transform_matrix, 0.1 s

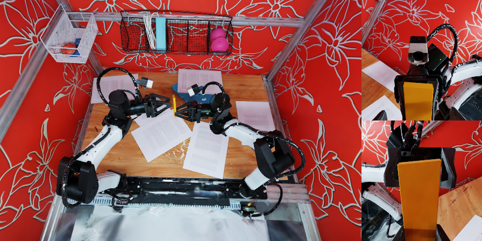R 267 38 292, -13 99 5, 81 14 -57, 29. L 288 80 332, 21 -98 5, -80 -14 59, 65. Camera -121 23 939, 47 0 -88, 3 -100 2
right matrix: 0.573 0.809 -0.132 0.267 0.031 0.140 0.990 0.038 0.819 -0.572 0.055 0.292; gripper: 0.029
left matrix: 0.570 -0.795 0.207 0.288 0.158 -0.141 -0.977 0.080 0.806 0.590 0.045 0.332; gripper: 0.065

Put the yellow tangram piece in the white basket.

right matrix: 0.573 0.809 -0.132 0.267 0.031 0.139 0.990 0.038 0.819 -0.572 0.055 0.292; gripper: 0.015
left matrix: 0.548 -0.807 0.222 0.294 0.168 -0.154 -0.974 0.071 0.820 0.571 0.051 0.339; gripper: 0.064
